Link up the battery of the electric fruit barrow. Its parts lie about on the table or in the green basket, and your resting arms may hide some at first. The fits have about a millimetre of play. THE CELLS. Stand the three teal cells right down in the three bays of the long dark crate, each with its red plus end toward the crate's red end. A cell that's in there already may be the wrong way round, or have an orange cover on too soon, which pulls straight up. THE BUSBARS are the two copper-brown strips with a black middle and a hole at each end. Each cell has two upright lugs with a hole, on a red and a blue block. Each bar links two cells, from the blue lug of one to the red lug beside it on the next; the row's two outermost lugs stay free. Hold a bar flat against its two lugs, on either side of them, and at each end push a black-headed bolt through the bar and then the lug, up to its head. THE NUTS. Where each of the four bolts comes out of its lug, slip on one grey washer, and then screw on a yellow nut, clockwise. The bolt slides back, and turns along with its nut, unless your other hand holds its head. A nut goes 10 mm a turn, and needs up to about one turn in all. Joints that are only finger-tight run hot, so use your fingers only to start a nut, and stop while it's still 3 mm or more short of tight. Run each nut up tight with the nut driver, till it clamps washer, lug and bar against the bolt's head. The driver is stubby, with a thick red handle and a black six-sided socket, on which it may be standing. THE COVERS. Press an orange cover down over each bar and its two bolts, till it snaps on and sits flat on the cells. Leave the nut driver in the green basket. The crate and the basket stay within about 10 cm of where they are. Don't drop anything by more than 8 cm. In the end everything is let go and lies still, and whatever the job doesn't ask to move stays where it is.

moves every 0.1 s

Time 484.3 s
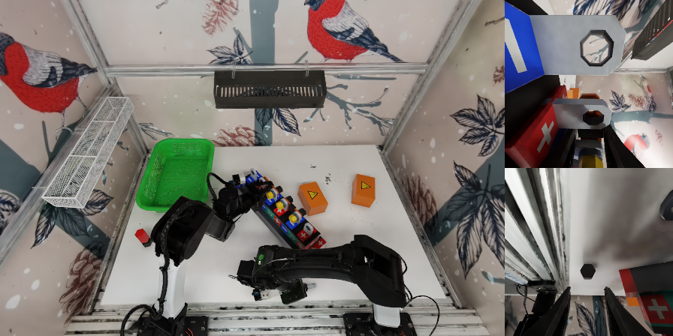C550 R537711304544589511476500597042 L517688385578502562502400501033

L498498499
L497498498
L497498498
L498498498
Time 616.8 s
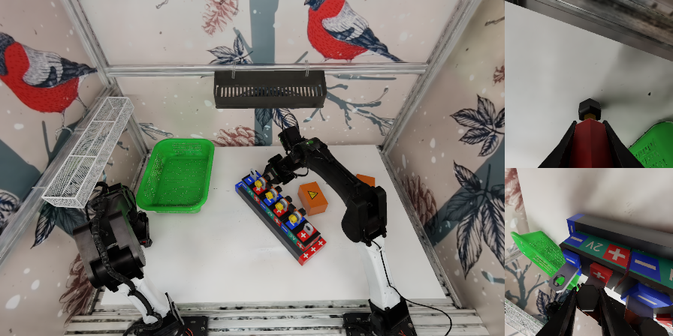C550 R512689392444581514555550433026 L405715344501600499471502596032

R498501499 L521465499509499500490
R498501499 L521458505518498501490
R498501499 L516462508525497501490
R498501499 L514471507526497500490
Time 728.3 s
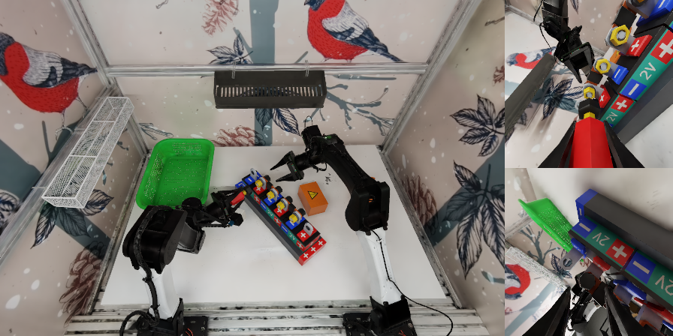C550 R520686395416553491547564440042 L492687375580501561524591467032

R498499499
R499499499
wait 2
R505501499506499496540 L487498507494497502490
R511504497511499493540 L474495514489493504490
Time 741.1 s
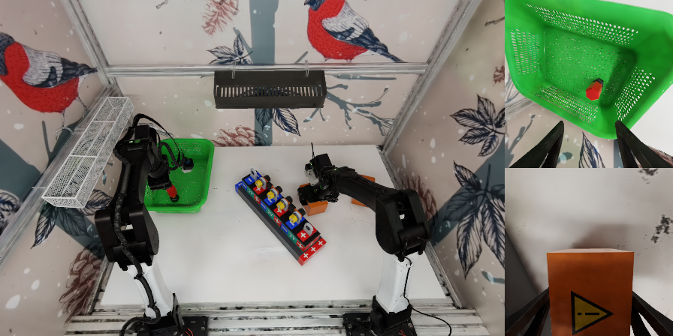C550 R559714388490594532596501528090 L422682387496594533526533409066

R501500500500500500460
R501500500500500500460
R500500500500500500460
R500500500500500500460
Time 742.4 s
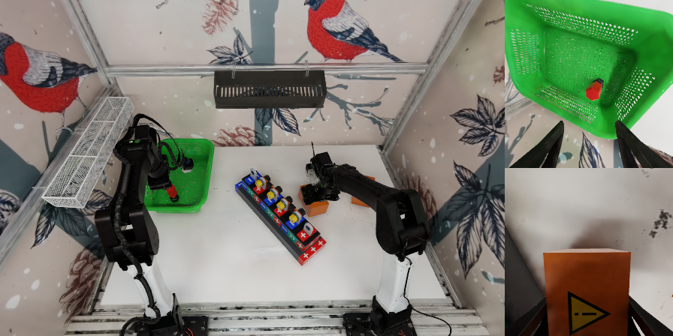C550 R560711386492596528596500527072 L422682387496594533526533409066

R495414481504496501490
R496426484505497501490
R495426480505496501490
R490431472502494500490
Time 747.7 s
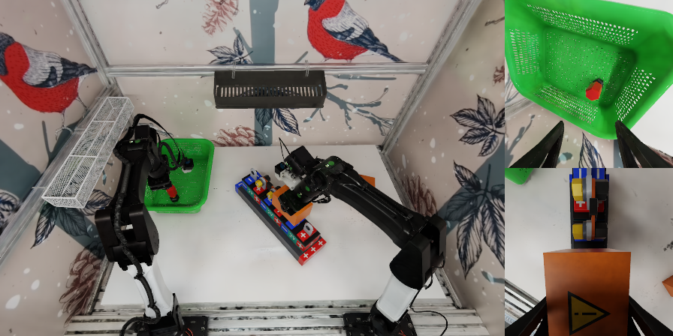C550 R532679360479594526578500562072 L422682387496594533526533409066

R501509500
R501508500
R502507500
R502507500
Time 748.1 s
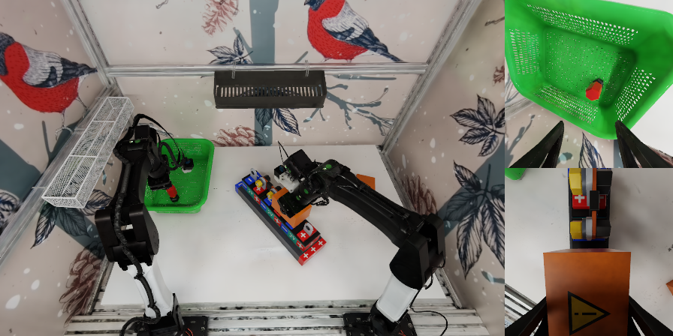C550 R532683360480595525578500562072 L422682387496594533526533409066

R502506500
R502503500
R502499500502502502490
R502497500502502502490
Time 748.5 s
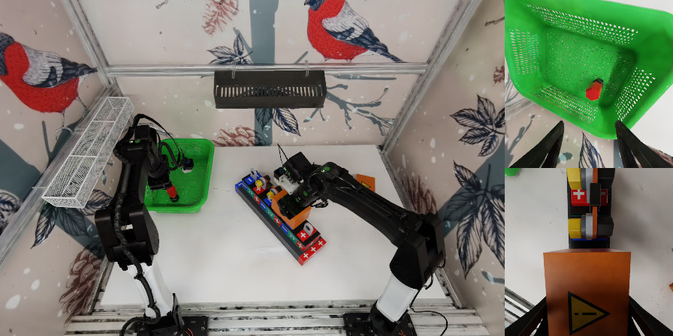C550 R532685360480595525578500562072 L422682387496594533526533409066

R502496499502502502490
R502495499
R502495500
R502496500
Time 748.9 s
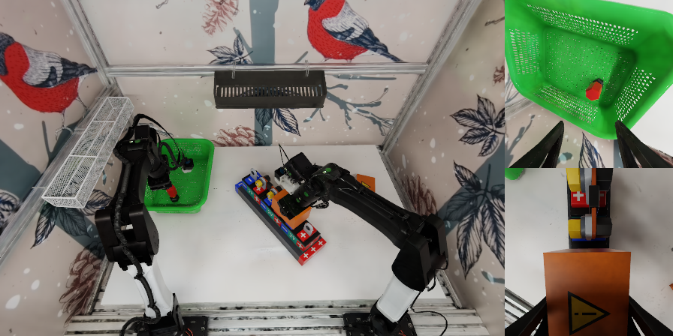C550 R532684360479594527579501562072 L422682387496594533526533409066

R501498500
hold
hold
hold
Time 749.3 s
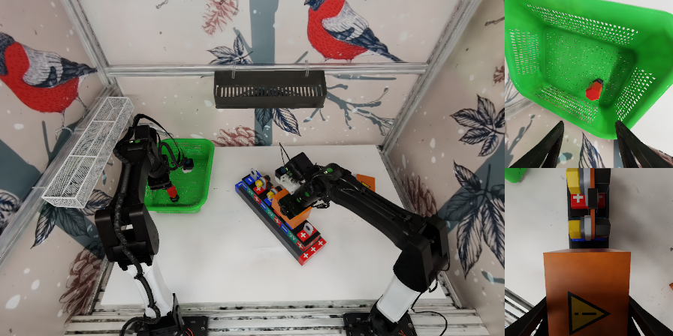C550 R532684360478594527579501561072 L422682387496594533526533409066

R502506501
R502512501500499499490
R502516501
R501517501
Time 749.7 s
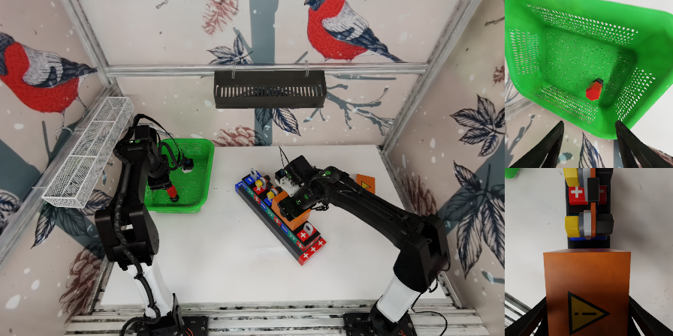C550 R532687360478594527579501561072 L422682387496594533526533409066

R500516501
R500516501
R501518500
R500520500
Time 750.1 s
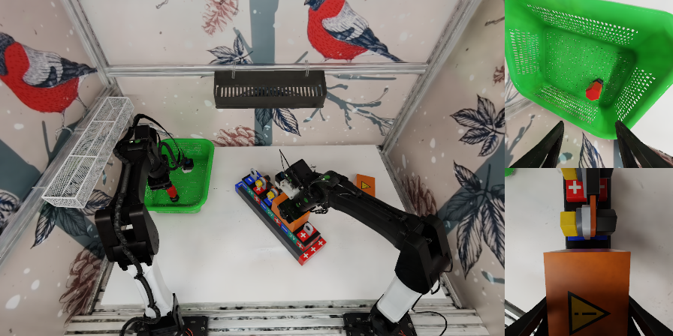C550 R532690360478593529579500561072 L422682387496594533526533409066

R500525500498498498490
R500527500497498498490
R500530500496498497490
R500531500496498497490
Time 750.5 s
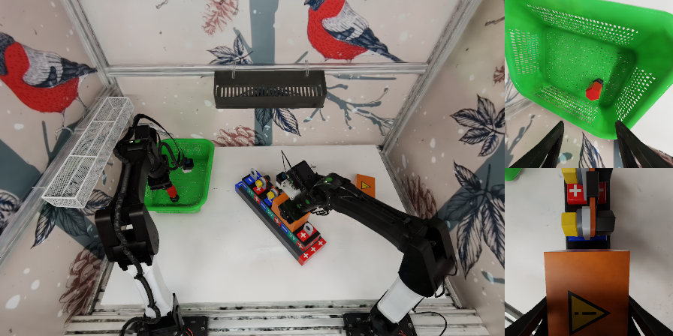C550 R532689360476592531579500561072 L422682387496594533526533409066

R500533501495498496490
R501534500498498498490
R501535499500498500490
R502536499
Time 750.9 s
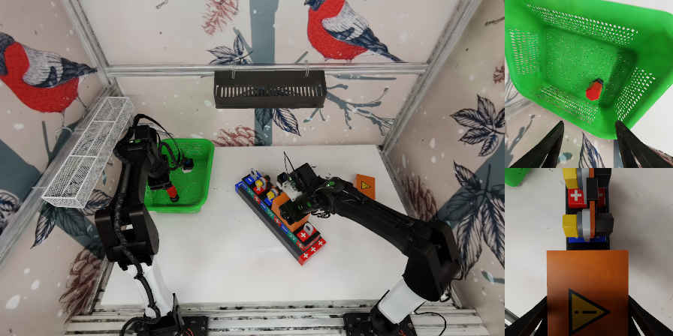C550 R532689360473589536579500561072 L422682387496594533526533409066

R502537499497499497490
R501540500491499493490
R500541501488499490490
R499541501485498488490
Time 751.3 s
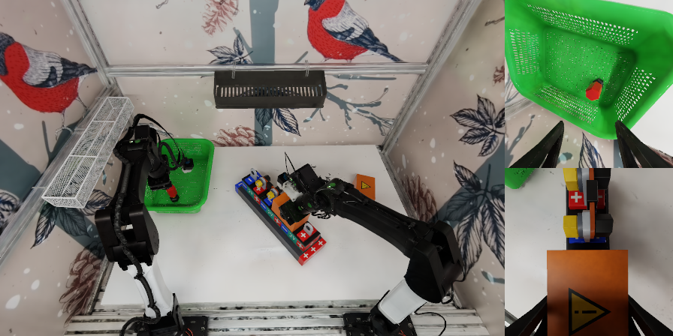C550 R532690360474590535579500561072 L422682387496594533526533409066

R500542501484498487490
R500541499486498490490
R501542498488499491490
R502544498493499495490
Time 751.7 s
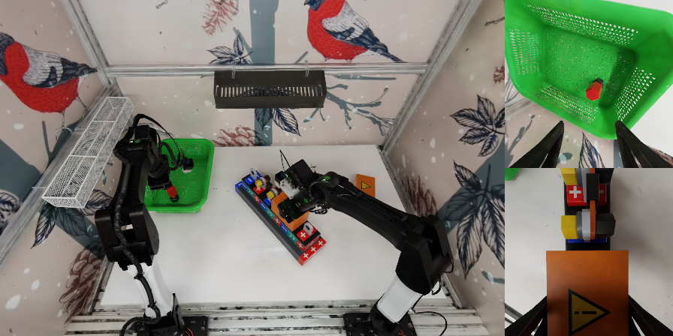C550 R532690361477592531579500561072 L422682387496594533526533409066

R503545497496499497490
R502545497496499497490
R502545498494499496490
R502545498492499494490
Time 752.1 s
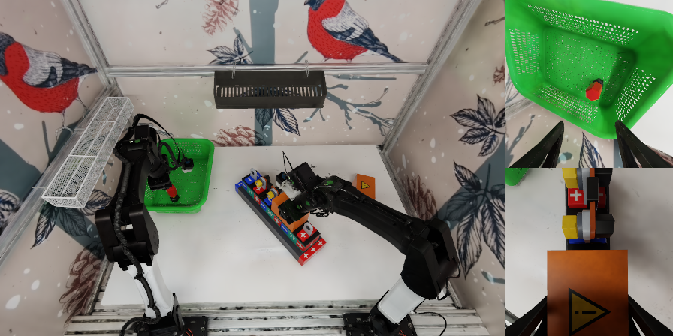C550 R532690360474590534579500561072 L422682387496594533526533409066

R502545498492499494490
R500500500500500500490
hold
hold
R500502500
R500502500
R500502500
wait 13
R500501500500500500517
R500501500500500500517
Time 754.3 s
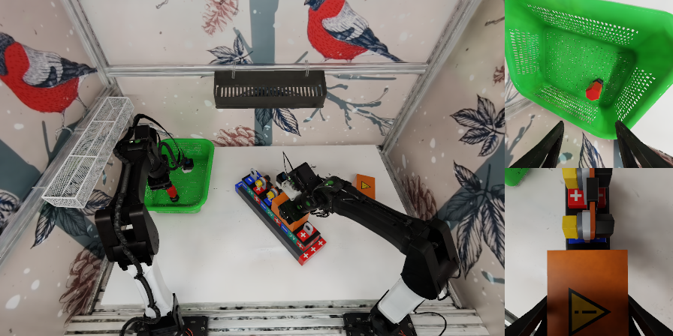C550 R532690361474590535579500561080 L422682387496594533526533409066

R500501500500500500516
R501502498
R501503497
R501503497
R501502497
R501502497
R501502498
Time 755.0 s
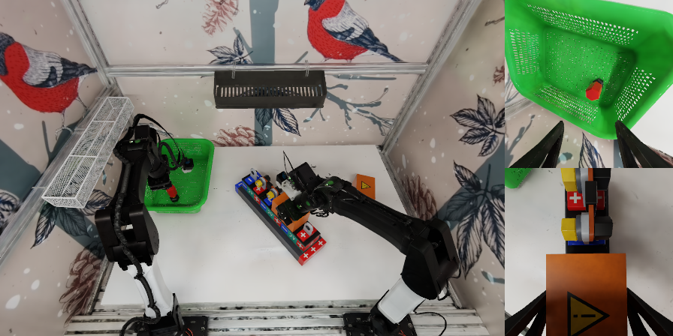C550 R532690361474590535579500561088 L422682387496594533526533409066

R501501498
R503492495
R505482493
R506472491
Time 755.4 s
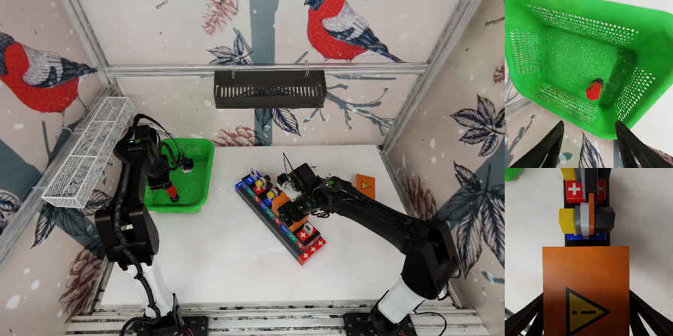C550 R533691359476592532579500561088 L422682387496594533526533409066

R506461492
R503463496503500502500
R502471497503500502500
R501482498
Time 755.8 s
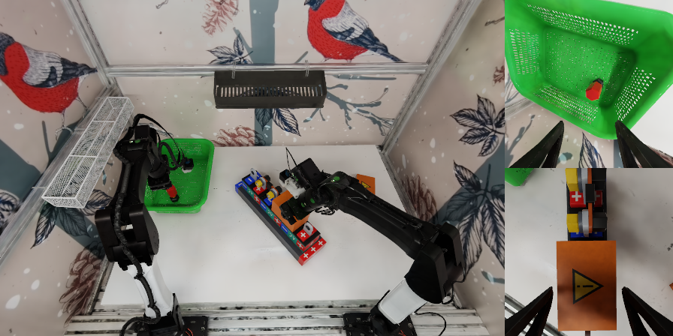C550 R534684358476591532579500561088 L422682387496594533526533409066

R500487499
R498487500503500502500
R498486502503500503500
R498486502503500503500
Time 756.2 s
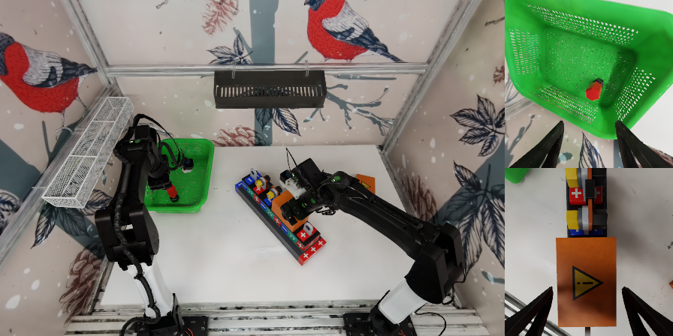C550 R535683357476592532579500561088 L422682387496594533526533409066

R498488502503500502500
R498493501
hold
hold
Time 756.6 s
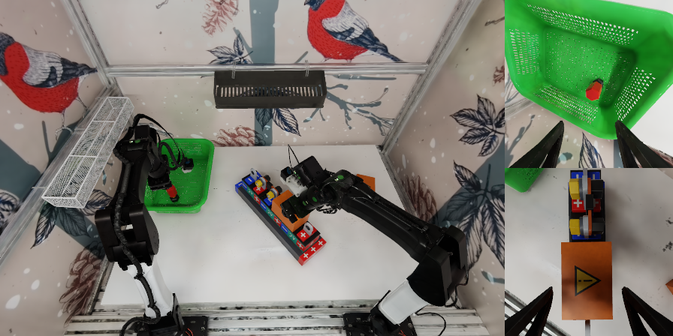C550 R534681358474590534579500561088 L422682387496594533526533409066

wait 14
R512498509500505501500
R524495517500510501500
R534493524501514502500
R527492519501512502500
R526490518501512502500
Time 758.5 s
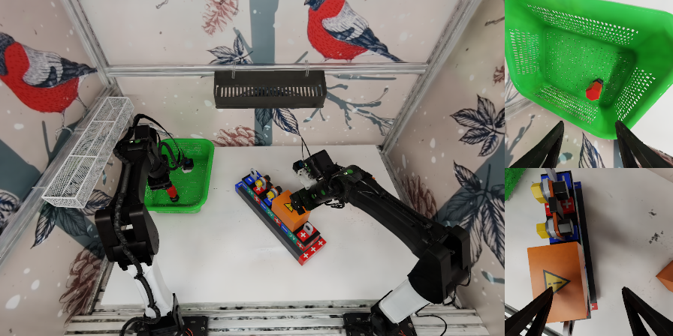C550 R543680364478590537586500551088 L422682387496594533526533409066

R527488520502512502500
R533487524502514502500
R528491518501512501500
R528497516501511501500
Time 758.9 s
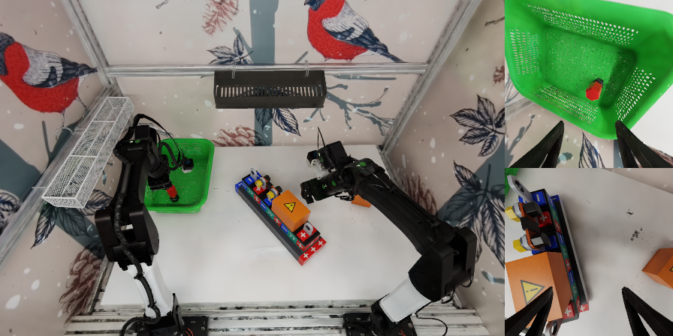C550 R553677371482589542592500538088 L422682387496594533526533409066

R530503516500512501500
R536506519501514501500
R529505516501511501500
R528510515501511500500
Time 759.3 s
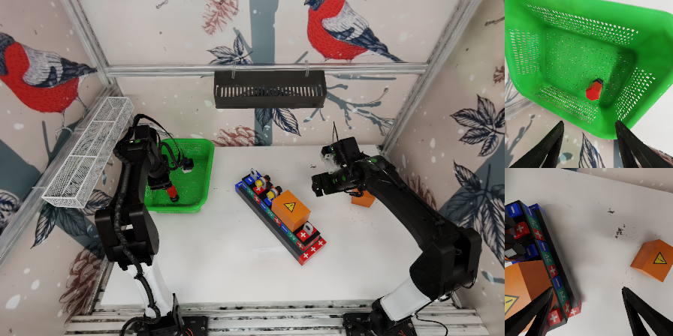C550 R563676376487588546597500526088 L422682387496594533526533409066

R529515515500511500500
R537520517500514500500
R530517514500511500500
R529518513501511500500
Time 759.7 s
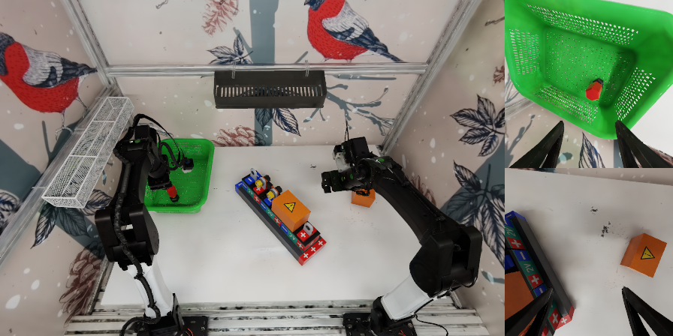C550 R573679380493588547599500514088 L422682387496594533526533409066

R530519514501511500500
R537523516501513500500
R530519513501511500500
R529520512501510500500
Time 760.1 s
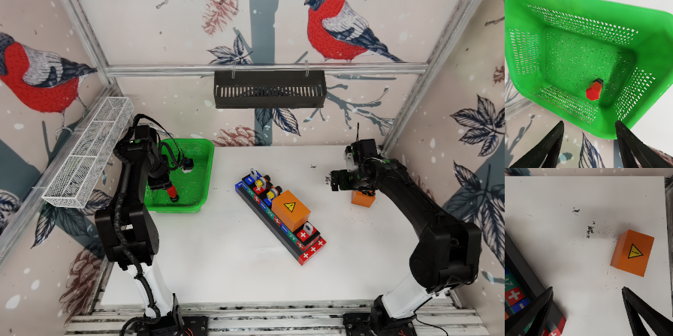C550 R583684384499588548600500503088 L422682387496594533526533409066

R530521512502511500500
R537525514502513500500
R529522511501510500500
R528521512501510500500
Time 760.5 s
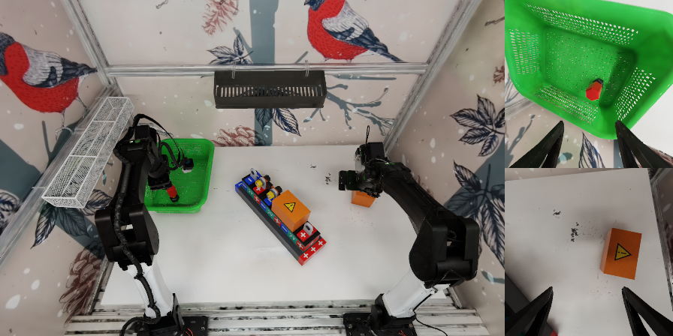C550 R593690387504587548600500491088 L422682387496594533526533409066

R530520513502510500500
R536523513502512500500
R530522509501510500500
R525519508501508500500
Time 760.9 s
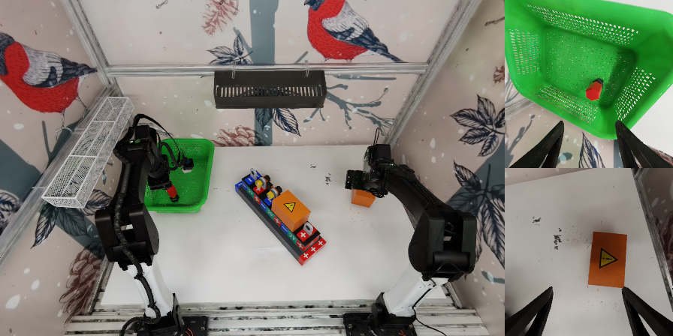C550 R602694390509587549598500481088 L422682387496594533526533409066

R520516508501507500500
R520515507501507500500
R519515506501506500500
R516513505501505500500
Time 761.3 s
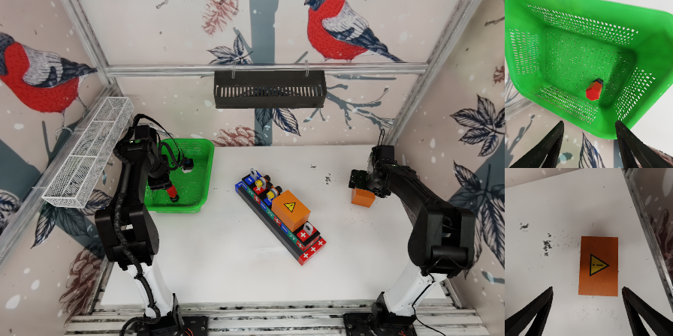C550 R607697392512586549597500475088 L422682387496594533526533409066

R513512504501504499500
R511513502500504500500
R511513502499504500500
R512514501499504500500
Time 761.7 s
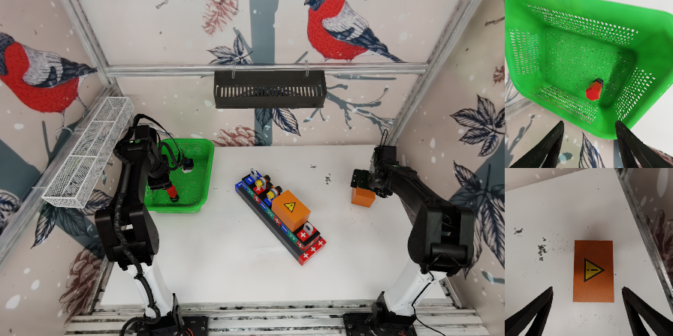C550 R610699393514586549596500473088 L422682387496594533526533409066

R512513501499504500500
R509510502
R506508501
R504507501
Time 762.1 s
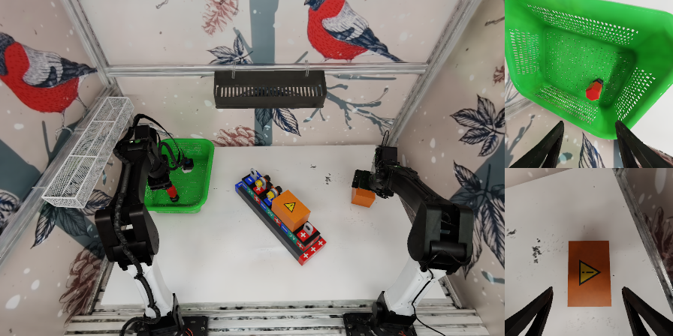C550 R612700393515586549596500471088 L422682387496594533526533409066

R504506500
R504506500
R504506500
R503506500
R502506499
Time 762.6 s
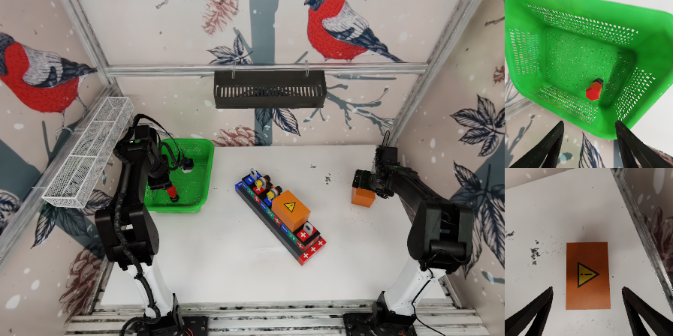C550 R612701394515586549595500470088 L422682387496594533526533409066

R501504499
R500502499
hold
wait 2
R499509503499498500500
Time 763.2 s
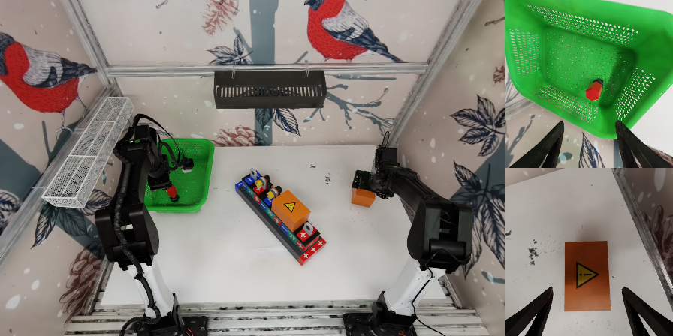C550 R613701394515586548595500470088 L422682387496594533526533409066

R499518506498497500500
R499517505498497500500
R499516505
R500511507
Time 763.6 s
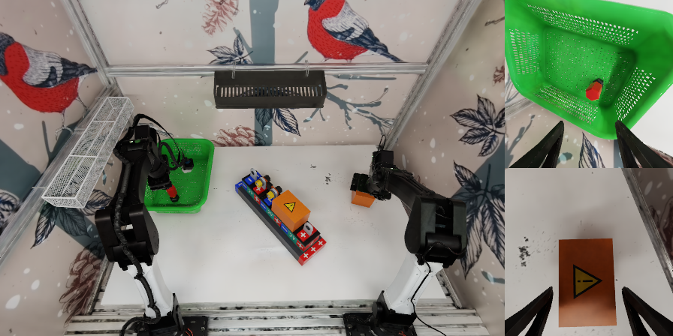C550 R613707395515587546595500470088 L422682387496594533526533409066

R500510509502497500500
R500512508501497500500
R499510507501497500500
R499506505501497500500
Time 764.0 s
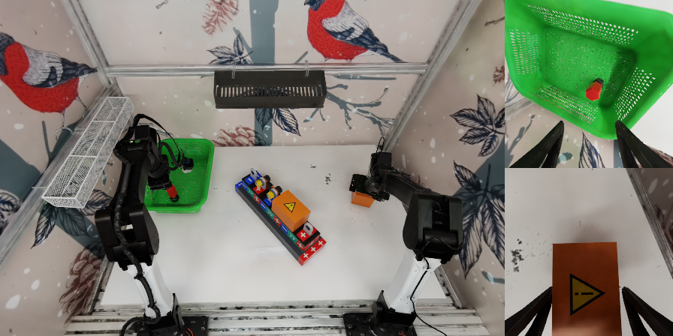C550 R613711396515587547595500469088 L422682387496594533526533409066

R499505505501497500500
R499505505
R499508505
R498509505
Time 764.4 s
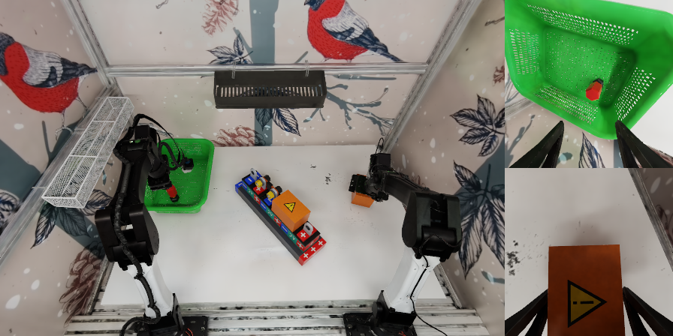C550 R614713397516587547595500469088 L422682387496594533526533409066

R498505504
R498502503
R498500502
R498500502
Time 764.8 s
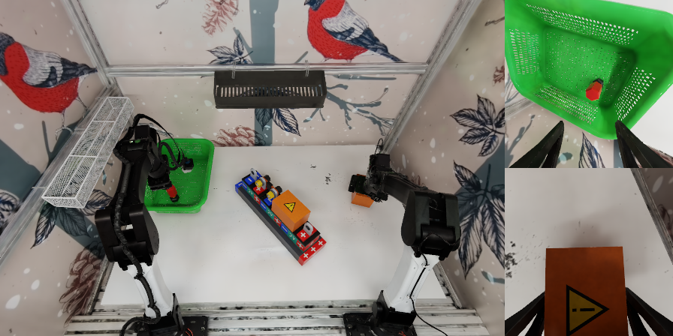C550 R614714398516587547595500469088 L422682387496594533526533409066

R498500501
R498500501
hold
R499500501500499500460
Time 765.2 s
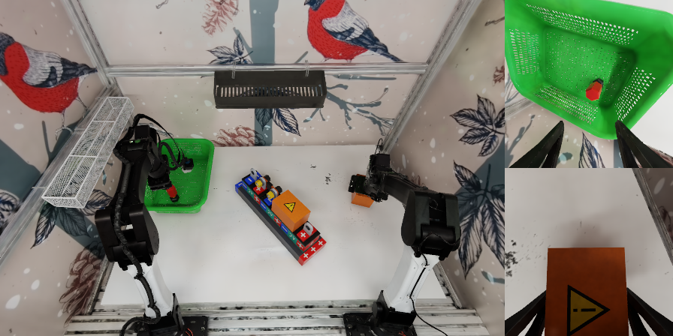C550 R614714398515587547596499471080 L422682387496594533526533409066

R499500501500500501460
R500500500500500500460
R500499500500500500460
R500499500500500500460
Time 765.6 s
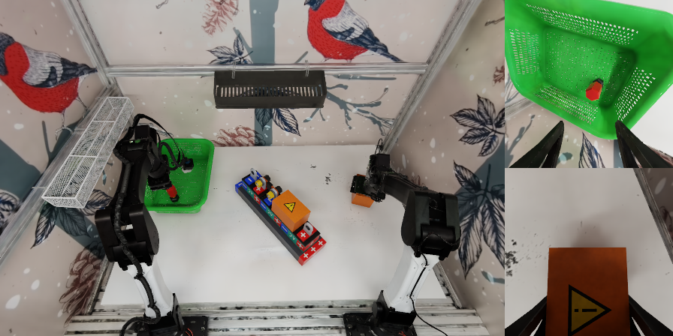C550 R614714398515587547596499472072 L422682387496594533526533409066

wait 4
R496485500 L513501493507502497500
R493471500500498500490 L525502486513504493500
R481463497500495500490 L533499481516506491500
R470457496502492500490 L534484490522507490500
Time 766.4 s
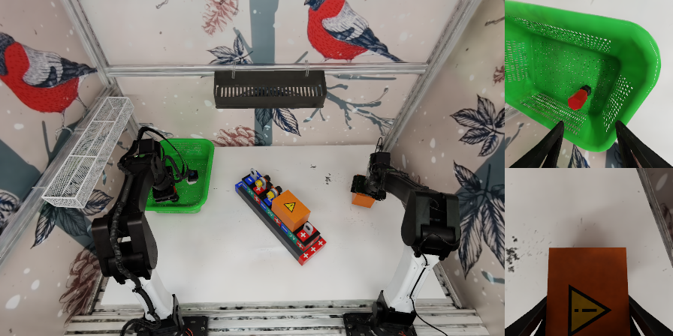C550 R612713396514589544596499473072 L428688380502593536524535409066

R463453496504490500490 L531478500524507491500
R457449497506488500490 L530483500522507491500
R457450498506488500490 L530488498519507491500
R458451497506489500490 L530489496518508490500
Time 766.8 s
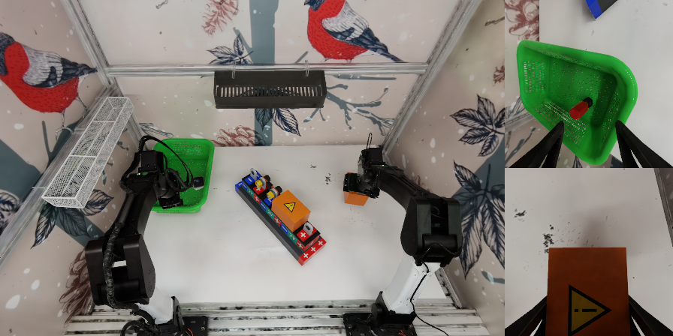C550 R600705394508589545599499484072 L437687376512585551521548415066

R469459499505492500490 L522487499515506492500
R469459497505491500490 L522485499516506492500
R467458496505491501490 L524486498516507492500
R461454494506489501490 L528489492516509492500
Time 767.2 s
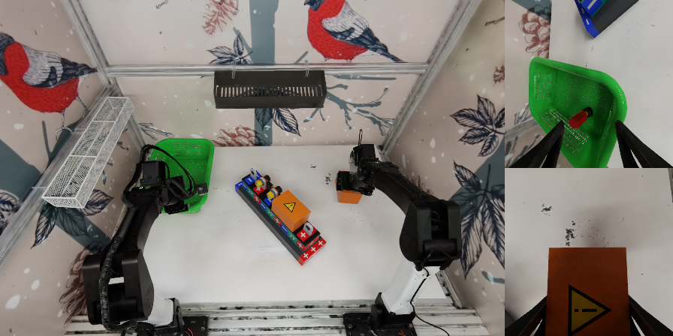C550 R593700393504590544600499491072 L442687374519579558520555419066

R467457497507491501490 L522487496514507493500
R467456497507490501490 L522486497514507493500
R466456496506490501490 L524487496515508493500
R461454494506489501490 L528490491515510492500
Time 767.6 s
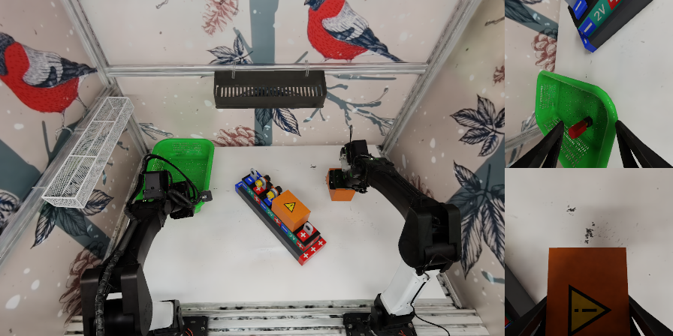C550 R581693391499589545600500503072 L449687371528571564517562423066

R467459495506491501490 L522488494513508493500
R467458493506491501490 L522486496514508493500
R467458492505490501490 L523487495515509493500
R461455492506489501490 L528490490515510492500
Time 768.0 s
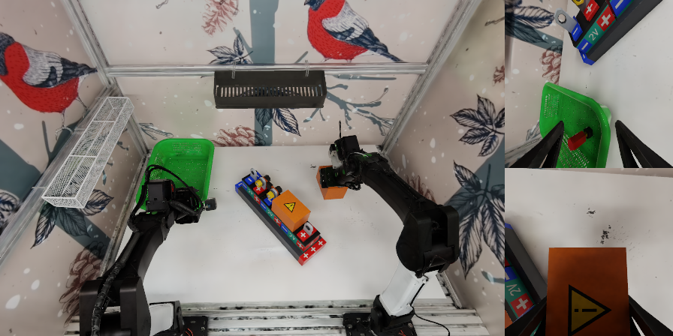C550 R571687389494589545599501512072 L455688367537564568514568428066

R467460493506490501490 L521488493513508493500
R467464492505490501490 L521486494514509493500
R467465491504490501490 L522487494514510493500
R460462491505488501490 L527491489515512492500
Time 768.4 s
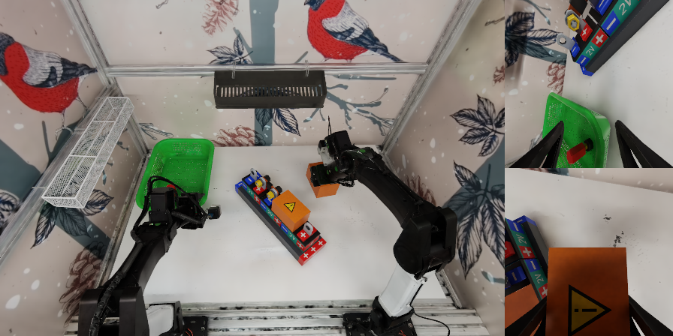C550 R561680387489588545597501523072 L461688364546556570512574433066

R466468493504490502490 L522490492512509493500
R466476493503490501490 L521488493513509493500
R465482493501490500490 L522487493514510493500
R457481493501488500490 L525490489515512493500
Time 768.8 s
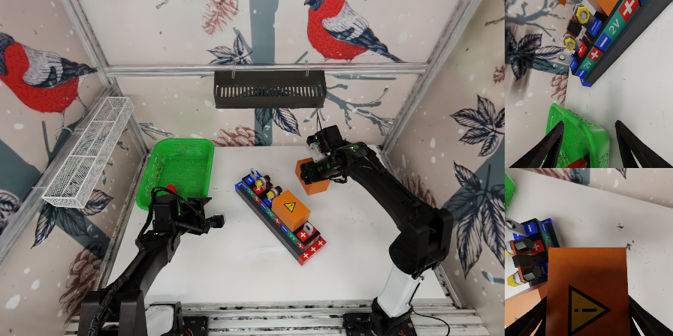C550 R550674386483588545594501533072 L467690361554548569510578438066

R464483494502490500490 L520490491512510494500
R464484494502490501490 L520490492513510494500
R464487494502490500490 L522492492514511494500
R455487496503488501490 L525498488514513493500
